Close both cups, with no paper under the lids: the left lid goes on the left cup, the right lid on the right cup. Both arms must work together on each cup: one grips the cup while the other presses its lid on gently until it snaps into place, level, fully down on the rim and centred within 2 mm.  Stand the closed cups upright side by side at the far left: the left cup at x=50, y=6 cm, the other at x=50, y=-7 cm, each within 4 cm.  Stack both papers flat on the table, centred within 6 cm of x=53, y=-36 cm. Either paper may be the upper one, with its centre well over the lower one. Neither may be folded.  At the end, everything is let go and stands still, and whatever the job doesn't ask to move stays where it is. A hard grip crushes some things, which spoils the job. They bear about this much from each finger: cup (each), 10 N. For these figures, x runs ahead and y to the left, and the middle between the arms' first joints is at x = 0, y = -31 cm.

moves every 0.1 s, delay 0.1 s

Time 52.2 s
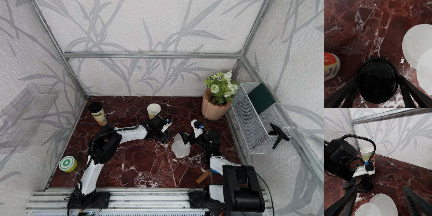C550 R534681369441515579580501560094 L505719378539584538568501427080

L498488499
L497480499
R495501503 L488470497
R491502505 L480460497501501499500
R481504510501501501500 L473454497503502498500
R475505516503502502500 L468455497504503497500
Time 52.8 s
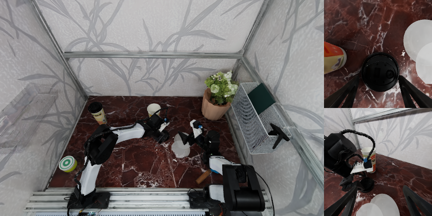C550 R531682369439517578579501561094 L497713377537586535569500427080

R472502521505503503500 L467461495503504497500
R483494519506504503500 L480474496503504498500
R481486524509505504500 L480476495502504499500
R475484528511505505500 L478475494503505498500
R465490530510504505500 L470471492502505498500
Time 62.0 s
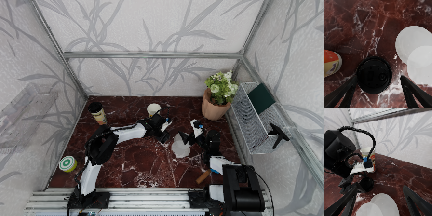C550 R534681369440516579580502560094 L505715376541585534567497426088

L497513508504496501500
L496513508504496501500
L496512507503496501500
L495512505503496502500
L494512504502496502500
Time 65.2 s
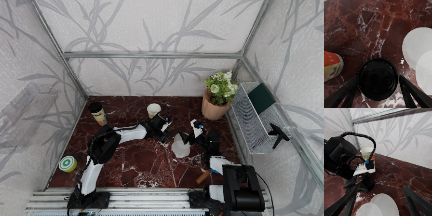C550 R534681369440516579580502560094 L505717379540583539570501428081

L499504499499500501495
L499503500499500501495
L500501500500500500495
L500499501500500500495
L500499501500500500495
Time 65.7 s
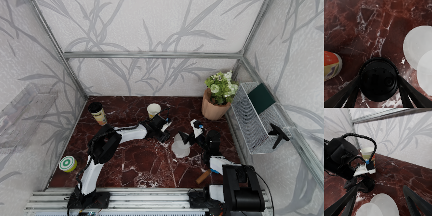C550 R534681369440516579580502560094 L504718379539584538570501428073

L501499500500500500495
L500499500500500499495
L500500500500500500509
hold
hold
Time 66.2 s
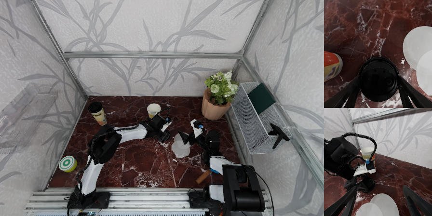C550 R534681369440516579580502560094 L504718379539584538570501428073

hold
L500496500
L500493500
L500485500
L501478501
L501475501
L500474500
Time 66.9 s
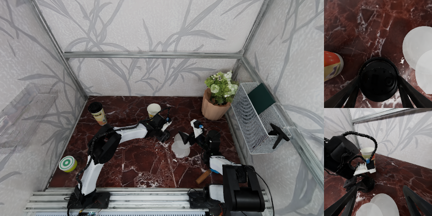C550 R534681369440516579580502560094 L504717379538585537570501428073

L500477500
L500479500
L501478501503500497500
L502478502503500497500
L502478502503500497500
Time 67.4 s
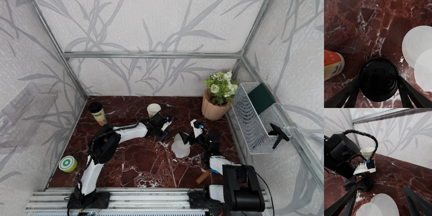C550 R534681369440516579580502560094 L504716379536586536570501428073

L502478502503500497500
L502479502503500497500
L502485502502500497500
L501494501
hold
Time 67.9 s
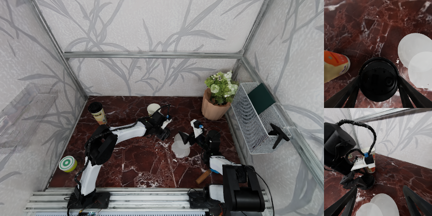C550 R534681369440516579580502560094 L505710379539584538570501428073

L500504500
L500504500
L500504500
L499504500
L499503500
L499503500
L499503500
L499503500
L499503500
L492499499
L484496497500501501500
L472489495
L464478493501502500500
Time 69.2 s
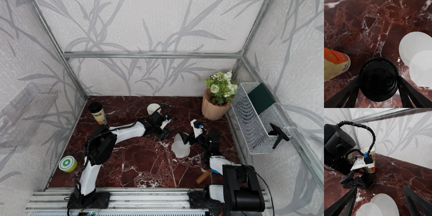C550 R534681369440516579580502560094 L502712379538585537570500428073

L464469493502503499500
R495501502 L464467492502505499500
R491502504501500500500 L463472489501505500500
R487503507 L460479485500506501500
R488504506 L469487485499505502500
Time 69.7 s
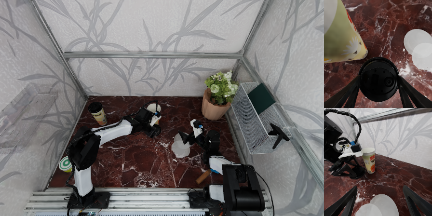C550 R532681370440516579580501560094 L485700378541583539570500428073

R481504511502501502500 L470486486499506502500
R473502516503501503500 L469484487499506502500
R465503521504501504500 L462483485498506502500
R475496520505502503500 L469485487498505502500
R475490524508504504500 L470485487498507501500
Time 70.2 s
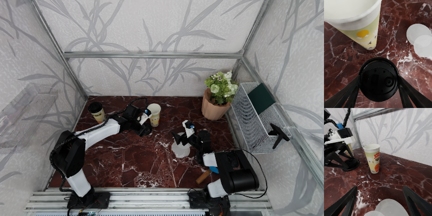C550 R522688373438517577578503562094 L472693377541582539568501427073

R471490525508504505500 L469487486498508502500
R462496526507503505500 L462486485497508502500
R471496521506503504500 L469489487498507502500
R474494521507504504500 L471488486498508501500
R473494522507504505500 L470488485497509501500
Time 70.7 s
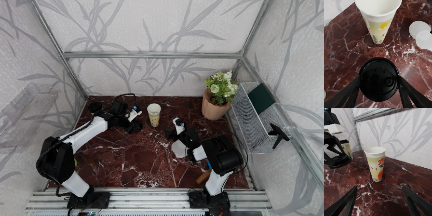C550 R511688380439511579579500561094 L459686377542582538565501424073

R466498524506503505500 L464484486497509501500
R473500518504503504500 L472484488498508501500
R481498514503503504500 L475479489499509500500
R486497511503503503500 L475477489499510499500
R485499512503502503500 L469475489499510499500
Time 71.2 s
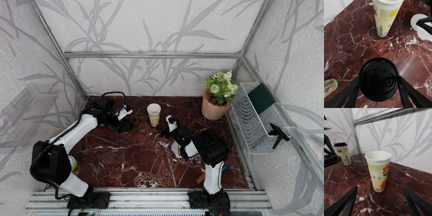C550 R501689386441506580580500559094 L446683376543584534562500422073

R486501509502501503500 L474479490500508499500
R490502506 L476479488499509499500
R494501503 L476479486499510499500
R494499502 L470475488499510499500
R494499502 L476482489498508499500
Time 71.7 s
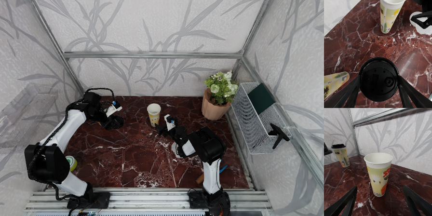C550 R499689388442503581581500558094 L430673377544583534559502419073

R494501502 L480487487496509498500
R495501502 L485494486495510498500
R497501501 L486495488494509498500
L485495489495507498500
L491495489495507497500
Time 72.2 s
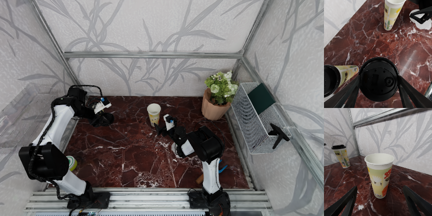C550 R498689389442503581581501558094 L421668376545583533555503417073

L496497489495507497500
L498498490495506497500
L499499492496505497500
L498499492496504497500
L498498493496504497500
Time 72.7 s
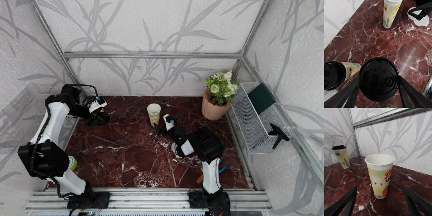C550 R498689389442502581581501558094 L416665375546584531552503415073

L498498494496504496500
L499499494496504496500
L502500493496503496500
L505501493496503496500
L507501493496503496500
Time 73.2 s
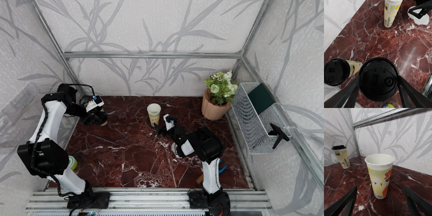C550 R498689389442502581581501558094 L413664376546583530551503414073

L507501494496503497500
L506501495496502497500
L506501495497502497500
L506502496497502497500
L505502496498502498500
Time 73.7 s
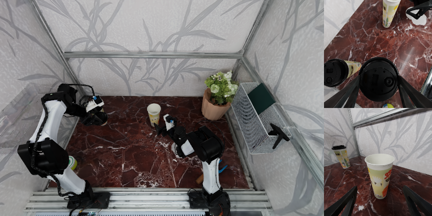C550 R498689389442502581581501558094 L414664375548583529550501413073

L503502498
L502500499
hold
hold
hold
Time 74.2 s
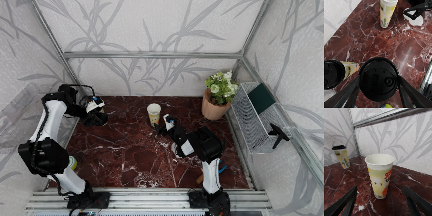C550 R497689389442502581581501558094 L414665374549583527549499413073

hold
R499502503
R497504505
R492505511
R489506516
R486504520
R485504522
R486505521498501498500
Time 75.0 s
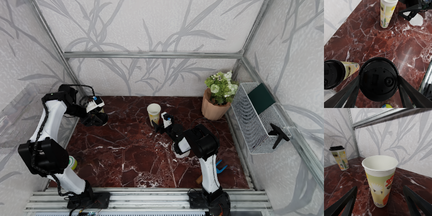C550 R493689396441500581581500559094 L414664374549583527549499413073

R487507518497501498500
R490509514497501497500
R492511512496501497500
R494510510496501497500
R495508509497501498500
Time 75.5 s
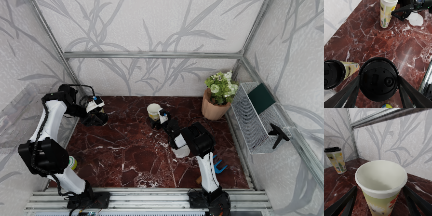C550 R488689402441500581581500559094 L414664374549583527549499413073

R495508508498500498500
R496508507
R496508507498500498500
R496507507
R497506505
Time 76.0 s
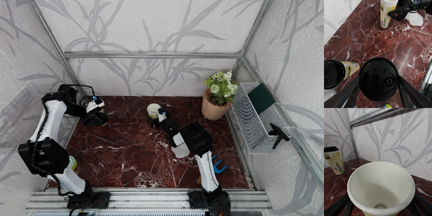C550 R486690405442501581581500558094 L414664374549583527549499413073

R498506502
R500506500498500498500
R500506500
R500505500
R500505500
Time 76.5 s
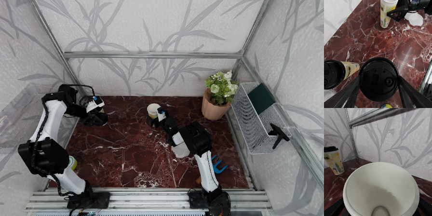C550 R486690406442501581581501558094 L414664374549583527549499413073

R500504500
R500503500
hold
hold
hold
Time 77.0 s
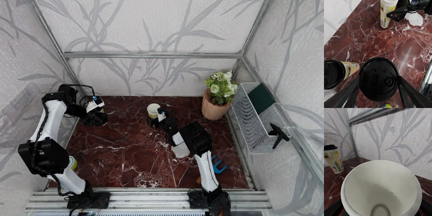C550 R486691406442503581581500559094 L414664374549583527549499413073

hold
R500500500500500500495
R500500500500500500495
R500500500500500500495
R500500500500500500495
R500500500500500500495
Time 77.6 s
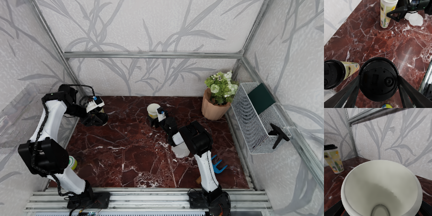C550 R486691406442503581581500559087 L414664374549583527549499413073

R500500500500500500495
R500500500500500500495
R500500500500500500495
R500500500500500500495
hold
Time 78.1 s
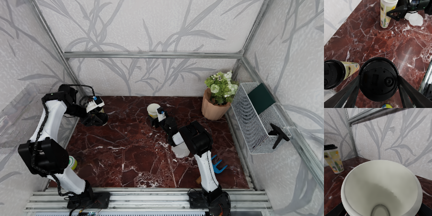C550 R486691406442503581581500559078 L414664374549583527549499413073

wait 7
R500496500
R500493500
R498486500
R497479500
R484475500500495500500
R472471499501491501500
